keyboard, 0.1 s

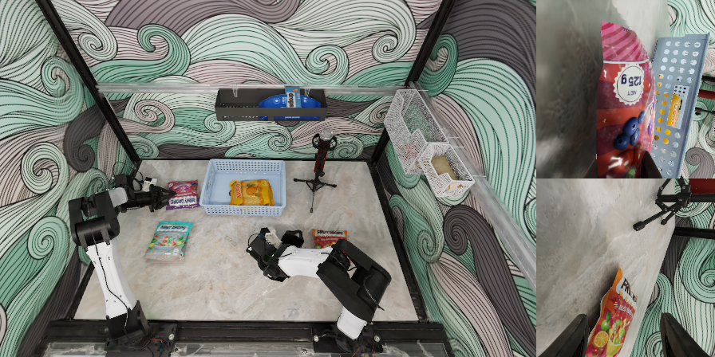R 99 831 410, 45 48 75, 30 -87 38, 53. L -402 874 627, 78 43 45, 36 -90 23, 22. Camera 912, 0 77 64, 100 0 0

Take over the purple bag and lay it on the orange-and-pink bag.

R> a5 r3 w1 q3 L> a6 r10 s3 l1 x22
